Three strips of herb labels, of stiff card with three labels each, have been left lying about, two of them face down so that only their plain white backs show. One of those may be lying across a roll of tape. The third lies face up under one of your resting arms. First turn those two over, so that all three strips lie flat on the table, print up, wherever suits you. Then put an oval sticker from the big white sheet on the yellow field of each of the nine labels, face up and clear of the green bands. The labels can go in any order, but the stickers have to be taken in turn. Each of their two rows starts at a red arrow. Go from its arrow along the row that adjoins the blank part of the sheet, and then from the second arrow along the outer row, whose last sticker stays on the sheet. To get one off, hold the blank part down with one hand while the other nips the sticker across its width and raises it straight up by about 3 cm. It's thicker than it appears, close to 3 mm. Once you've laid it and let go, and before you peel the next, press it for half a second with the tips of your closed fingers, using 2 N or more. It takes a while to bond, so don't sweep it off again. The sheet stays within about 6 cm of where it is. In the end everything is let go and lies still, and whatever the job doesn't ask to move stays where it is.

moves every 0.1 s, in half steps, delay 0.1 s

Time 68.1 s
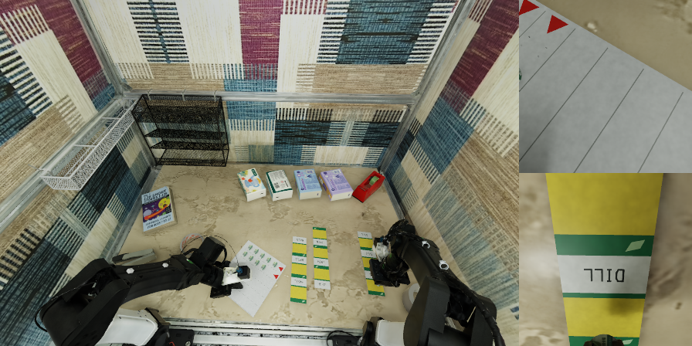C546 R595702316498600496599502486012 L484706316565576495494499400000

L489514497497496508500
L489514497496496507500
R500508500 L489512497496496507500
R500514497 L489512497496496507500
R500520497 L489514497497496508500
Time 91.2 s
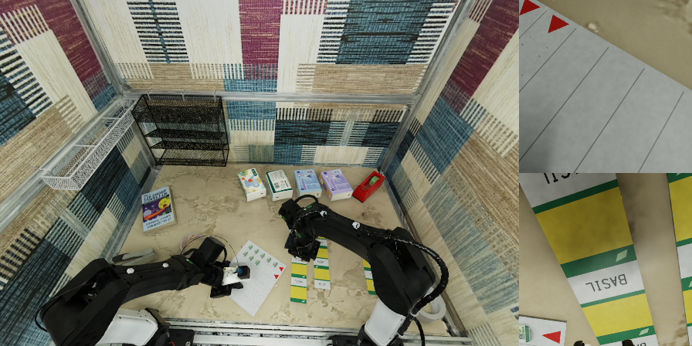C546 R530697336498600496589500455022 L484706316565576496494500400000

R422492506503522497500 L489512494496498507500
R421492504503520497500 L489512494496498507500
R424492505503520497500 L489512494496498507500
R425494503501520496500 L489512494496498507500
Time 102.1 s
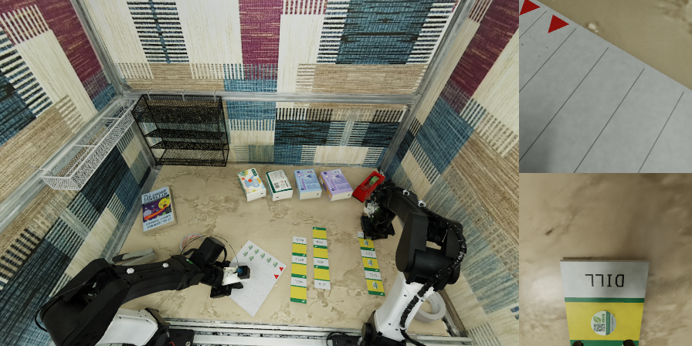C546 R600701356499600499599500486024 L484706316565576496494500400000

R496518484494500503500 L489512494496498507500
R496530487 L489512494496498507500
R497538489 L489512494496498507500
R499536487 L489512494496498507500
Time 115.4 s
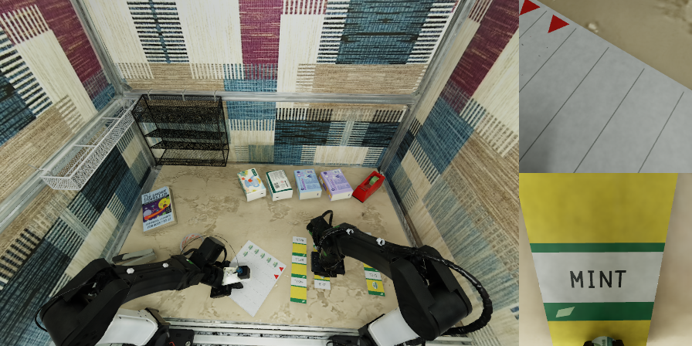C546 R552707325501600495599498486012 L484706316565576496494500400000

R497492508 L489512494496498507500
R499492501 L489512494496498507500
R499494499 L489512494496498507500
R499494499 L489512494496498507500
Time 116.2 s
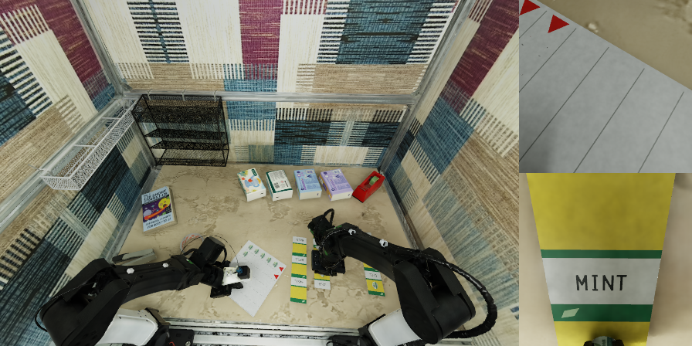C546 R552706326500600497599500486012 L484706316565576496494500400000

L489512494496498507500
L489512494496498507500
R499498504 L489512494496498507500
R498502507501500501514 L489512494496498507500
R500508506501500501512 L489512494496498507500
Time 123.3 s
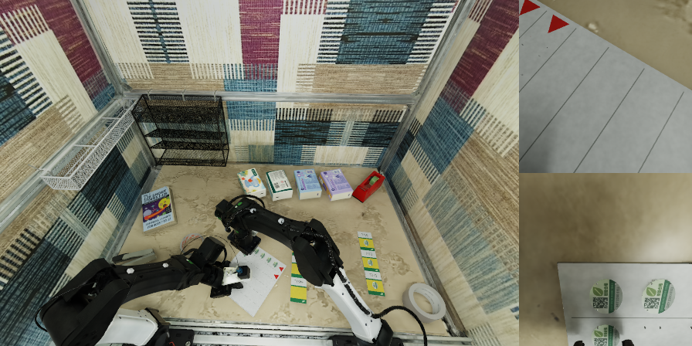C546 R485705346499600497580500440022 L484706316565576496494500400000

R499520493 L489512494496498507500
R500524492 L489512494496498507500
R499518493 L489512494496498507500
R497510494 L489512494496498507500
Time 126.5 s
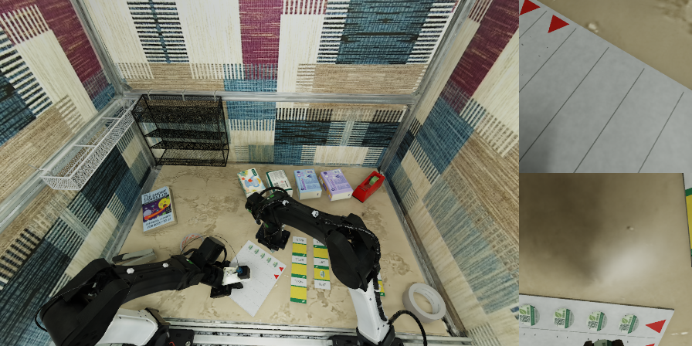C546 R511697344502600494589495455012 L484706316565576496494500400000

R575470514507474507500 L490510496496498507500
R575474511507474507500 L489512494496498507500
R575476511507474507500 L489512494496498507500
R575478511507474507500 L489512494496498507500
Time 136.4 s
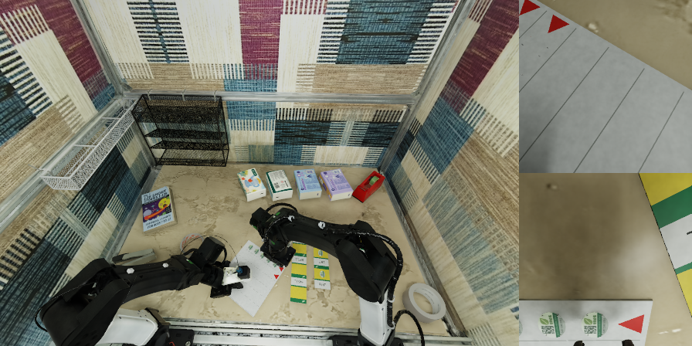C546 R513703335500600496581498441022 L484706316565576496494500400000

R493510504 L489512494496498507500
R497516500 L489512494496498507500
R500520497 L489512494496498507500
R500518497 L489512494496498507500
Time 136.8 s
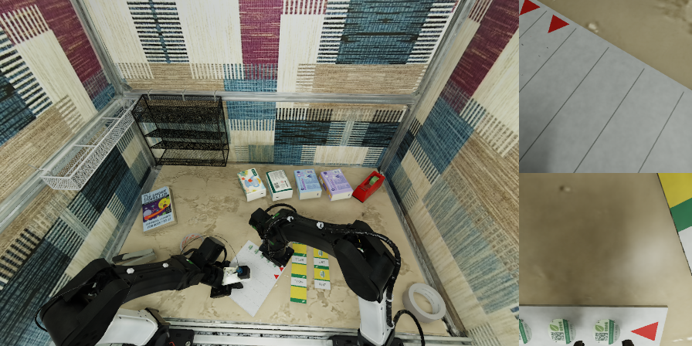C546 R511705335498600498580500440022 L484706316565576496494500400000

R501518496 L489512494496498507500
R501516496 L489512494496498507500
R503518494 L489512494496498507500
R501514496 L489512494496498507500
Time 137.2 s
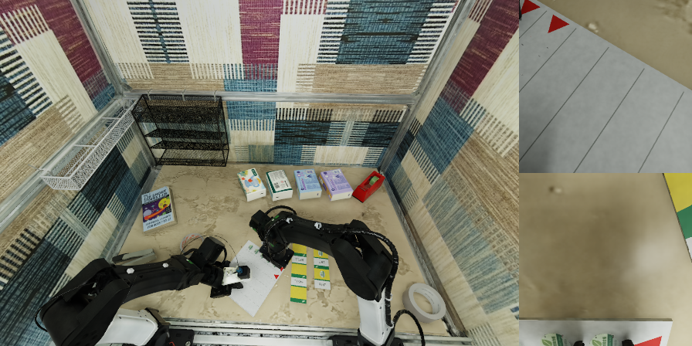C546 R512707335498600498580500440022 L484706316565576496494500400000

R500508497 L489512494496498507500
R500508497 L489512494496498507500
R500508497 L489512494496498507500
R500508497 L489512494496498507500
R500508497 L489512494496498507500
R500508497 L489512494496498507500
R500508497 L489512494496498507500
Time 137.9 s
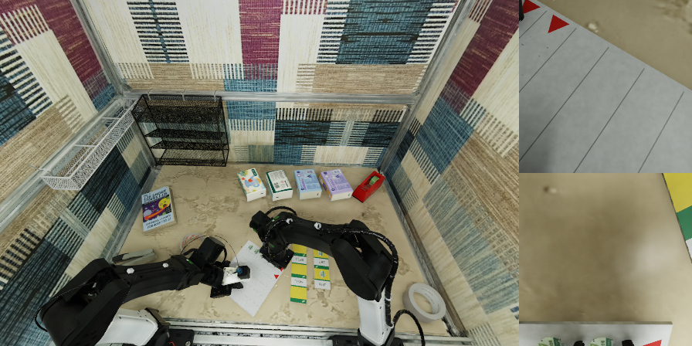C546 R512708335498600498580500440022 L484706316565576496494500400000

R501506499500500497486 L489512494496498507500
R500502500500500497486 L489512494496498507500
R503490497500500497492 L489512494496498507500
R503476497 L489512494496498507500
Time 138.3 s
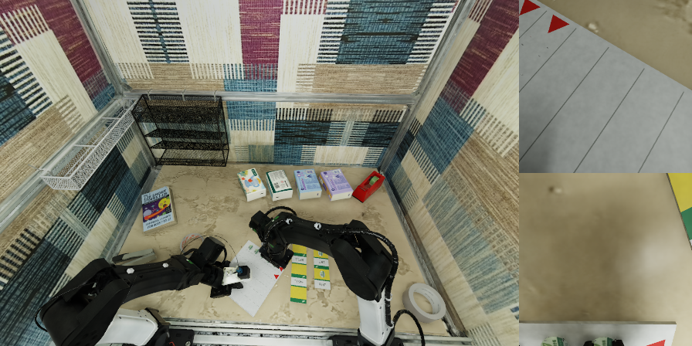C546 R511708335498600499580501440012 L484706316565576496494500400000

R503454497 L489512494496498507500
R501430499 L489512494496498507500
R499420501500500500505 L489512494496498507500
R500416503 L489512494496498507500
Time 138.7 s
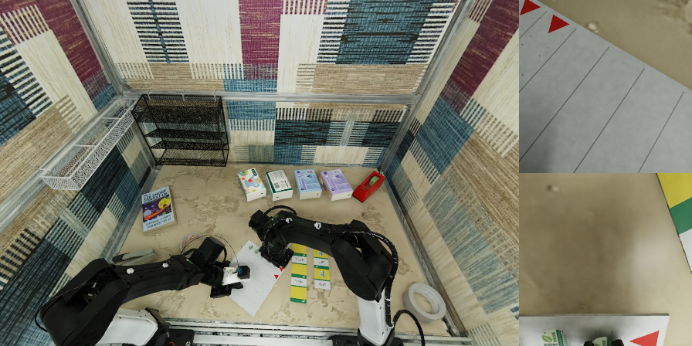C546 R511705335500600498580499440012 L484706316565576496494499400000

R524432513501490501500 L489512494496498507500
R548444526501482501500 L489512494496498507500
R563450539503476503500 L489512494496498507500
R571456551504472504500 L489512494496498507500
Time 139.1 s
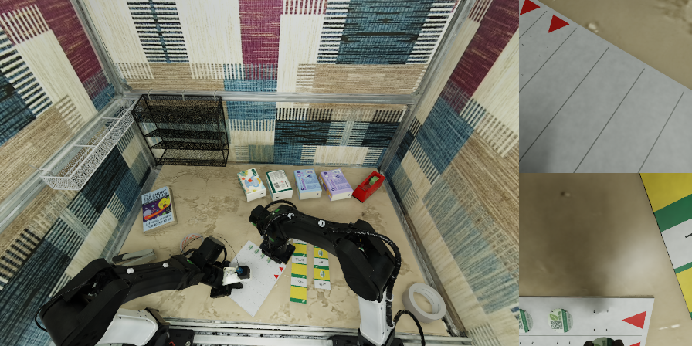C546 R514701337501600496582497443012 L484706316565576496494499400000

R571460548504468504500 L489512494496498507500
R569464542504464504500 L489512494496498507500
R569466539503462503500 L489512494496498507500
R570468538503462503500 L489512494496498507500
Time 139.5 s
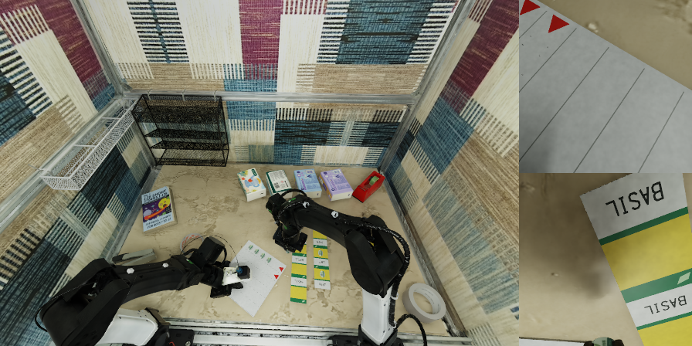C546 R525700345500600496587498451012 L484706316565576496494499400000

R569468539504462504500 L489512494496498507500
R567470541504464504500 L489512494496498507500
R569470542504464504500 L489512494496498507500
R566472545504464504500 L489512494496498507500
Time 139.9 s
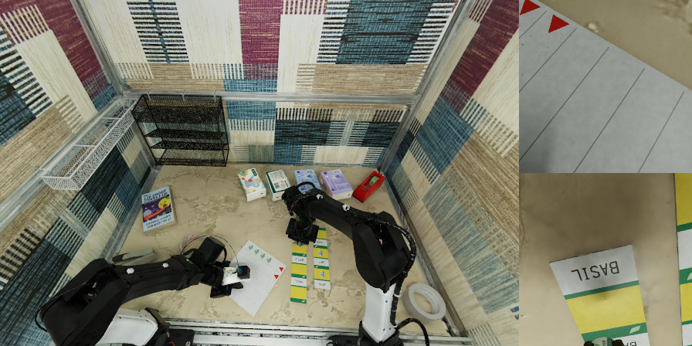C546 R536700351500600495593498464012 L484706316565576496494499400000

R564472546504464504500 L489512494496498507500
R562474549504464504500 L489512494496498507500
R560480550504468504500 L489512494496498507500
R557486548503474503500 L489512494496498507500
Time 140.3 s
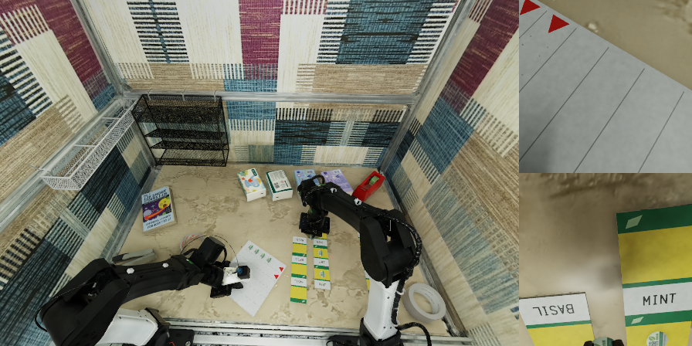C546 R547699357500600496597499476012 L484706316565576496494499400000

R540486536503480503500 L489512494496498507500
R529494530503484503500 L489512494496498507500
R521500524503488503500 L489512494496498507500
R521504524506492503500 L489512494496498507500
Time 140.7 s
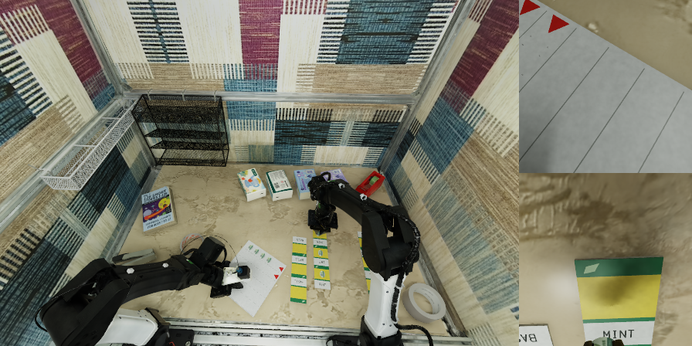C546 R554701361500600494598499482012 L484706316565576496494499400000

R519500526506494503500 L489512494496498507500
R514500523507496504500 L489512494496498507500
R508504514506496503500 L489512494496498507500
R503506511503496503500 L489512494496498507500
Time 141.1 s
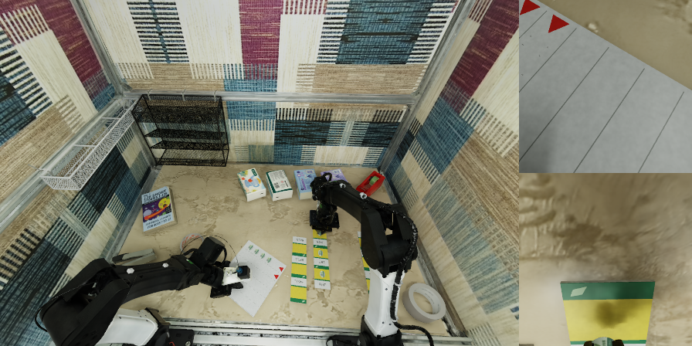C546 R556704363500600495599499484012 L484706316565576496494499400000

R503502506 L489512494496498507500
R503502506 L489512494496498507500
R503502506 L489512494496498507500
R504504504 L489512494496498507500
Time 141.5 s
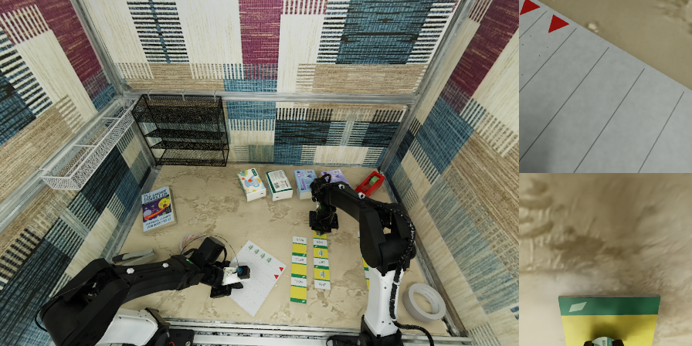C546 R556706364500600495599499485012 L484706316565576496494499400000

R504502504 L489512494496498507500
R504496504 L489512494496498507500
R504492504 L489512494496498507500
R504492504 L489512494496498507500
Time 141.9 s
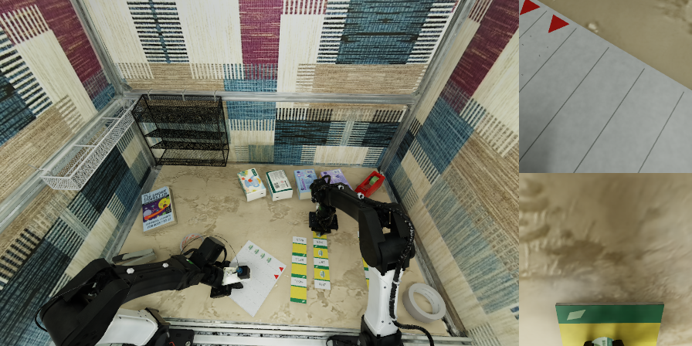C546 R556707364500600495599499485012 L484706316565576496494499400000

R504492504 L489512494496498507500
R503492506 L489512494496498507500
R504494504 L489512494496498507500
R503494506 L489512494496498507500
R503494506 L489512494496498507500
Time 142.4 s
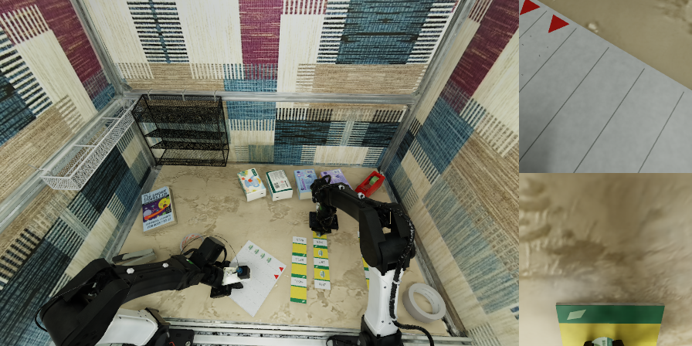C546 R556707364499600495599500486012 L484706316565576496494499400000

R503494506 L489512494496498507500
R501494504 L489512494496498507500
R501494504 L489512494496498507500
R501494504 L489512494496498507500
R501494504 L489512494496498507500
R501494504 L489512494496498507500
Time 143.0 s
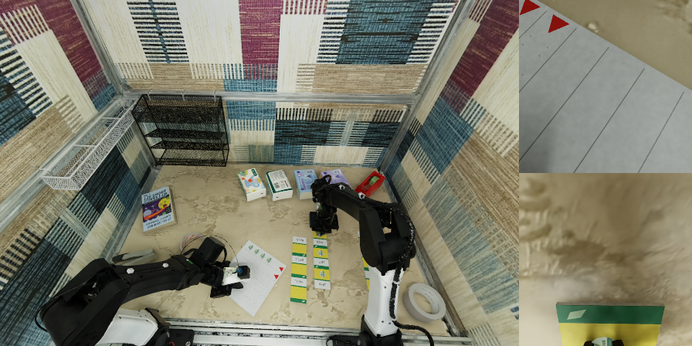C546 R557707364499600495599501486012 L484706316565576496494499400000

R500494503 L489512494496498507500
R497494503 L489512494496498507500
R499494501 L489512494496498507500
R497496500 L489512494496498507500
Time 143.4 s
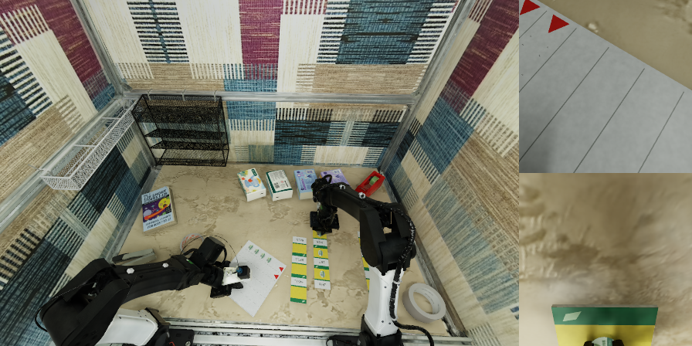C546 R557707364499600496599500486012 L484706316565576496494499400000

R497496500 L489512494496498507500
R497496500 L489512494496498507500
R499498499 L489512494496498507500
L489512494496498507500
L489512494496498507500
L489512494496498507500
R499502499500500500514 L489512494496498507500
R500504500500500500512 L489512494496498507500
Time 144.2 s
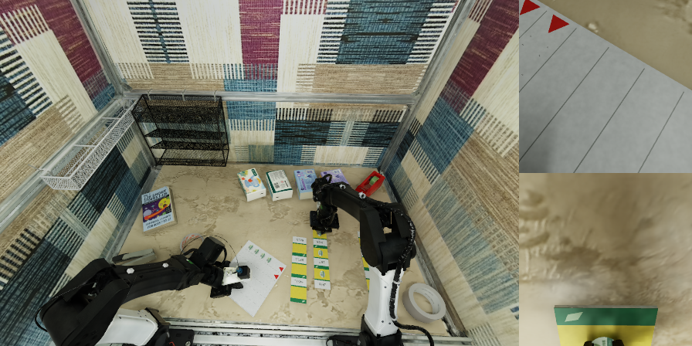C546 R557707365499600496599500486014 L484706316565576496494499400000

R500476500500500500507 L489512494496498507500
R503446500 L489512494496498507500
R501448501 L489512494496498507500
R500462500 L489512494496498507500
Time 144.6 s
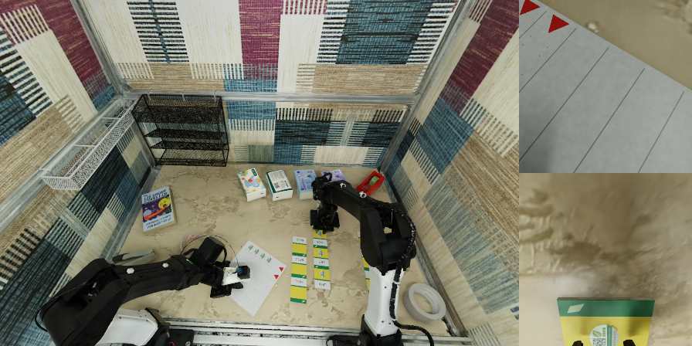C546 R557704365499600496599500486024 L484706316565576496494499400000

R500492494 L489512494496498507500
R502514493 L489512494496498507500
R501526496 L489512494496498507500
R501534496 L489512494496498507500
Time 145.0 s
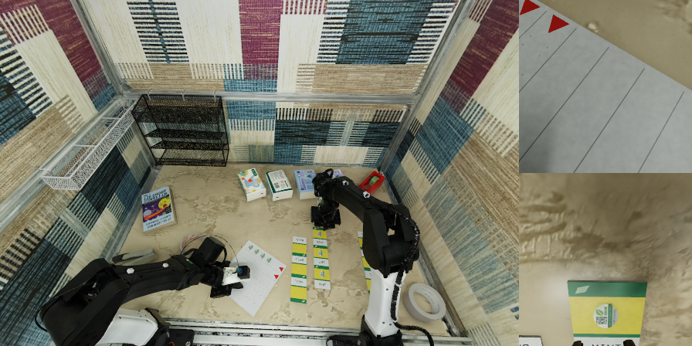C546 R557700365499600497599501486024 L484706316565576496494499400000

R500536494 L489512494496498507500
R502538493497500500477 L489512494496498507500
R500538494497500500477 L489512494496498507500
R502540493497500500491 L489512494496498507500
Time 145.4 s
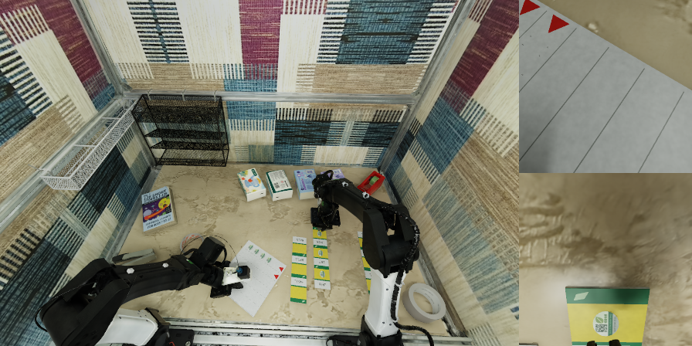C546 R557702365499600498599501486004 L484706316565576496494499400000

R500540492 L490512496496498507500
R500542492 L489512494496498507500
R500540492 L489512494496498507500
R500534494 L489512494496498507500
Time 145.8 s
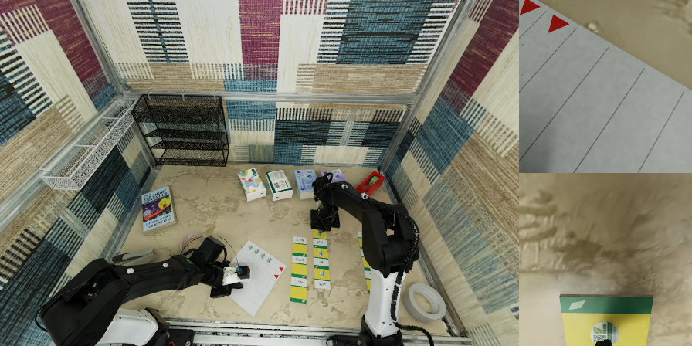C546 R557705365499600498599501486000 L484706316565576496494499400000

R502530493 L489512494496498507500
R502528493 L489512494496498507500
R500528492493500498500 L489512494496498507500
R502528490493500498500 L489512494496498507500
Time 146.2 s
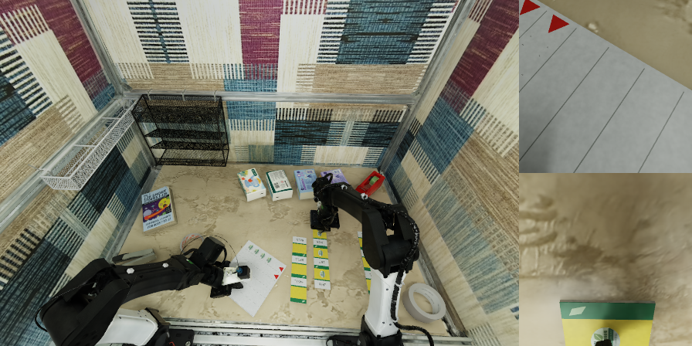C546 R557706365498600499599501486000 L484706316565576496494499400000

R502528490493500498500 L489512494496498507500
R502526490493500498500 L489512494496498507500
R502518493 L489512494496498507500
R502516493 L489512494496498507500
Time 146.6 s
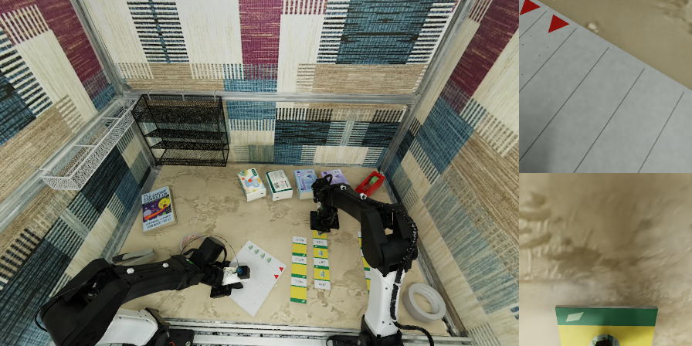C546 R557707365499600498599501486000 L484706316565576496494499400000

R502516493 L489512494496498507500
R502516493 L489512494496498507500
R502516493 L489512494496498507500
R502516493 L489512494496498507500
R500516494 L489512494496498507500
R502516493 L489512494496498507500
R502516493 L489512494496498507500
R502516493 L489512494496498507500
R500486497 L489512494496498507500
R500456500 L489512494496498507500
R500434500 L489512494496498507500
R500416503 L489512494496498507500
R476432487500508500523 L489512494496498507500
R452448471500516500523 L489512494496498507500
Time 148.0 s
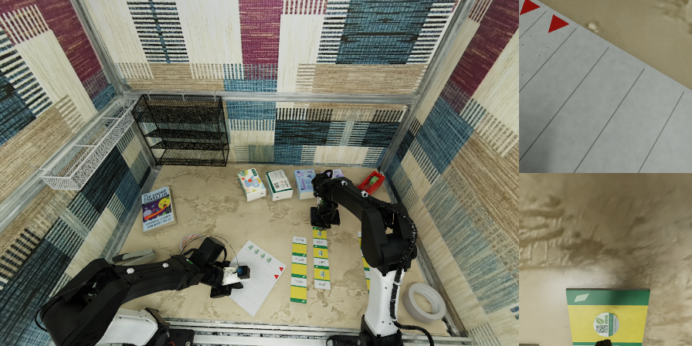C546 R557701366499600496599500485003 L484706316565576496494499400000

R434460461503524500516 L489512494496498507500
R420464458504526501500 L489512494496498507500
R423468455506530500500 L489512494496498507500
R428470461506534500500 L489512494496498507500
